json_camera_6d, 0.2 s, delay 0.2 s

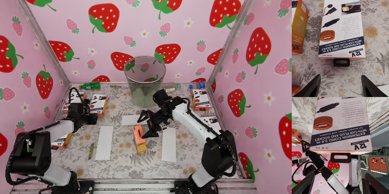R -20 159 742, -74 56 37, 26 75 -61, 89. L -351 127 948, 4 -1 100, 100 5 -4, 72. Camera 885, 0 -63 -77
{"right": {"position": [-0.020, 0.159, 0.742], "rotation": [0.620, 0.352, 0.701, 0.265, 0.747, -0.610], "gripper": 0.089}, "left": {"position": [-0.351, 0.127, 0.948], "rotation": [0.050, -0.999, -0.010, 0.998, 0.050, -0.043], "gripper": 0.072}}

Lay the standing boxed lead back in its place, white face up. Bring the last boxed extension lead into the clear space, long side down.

{"right": {"position": [-0.030, 0.173, 0.761], "rotation": [0.616, 0.353, 0.704, 0.254, 0.757, -0.602], "gripper": 0.064}, "left": {"position": [-0.348, 0.127, 0.987], "rotation": [0.048, -0.999, -0.022, 0.998, 0.049, -0.045], "gripper": 0.072}}
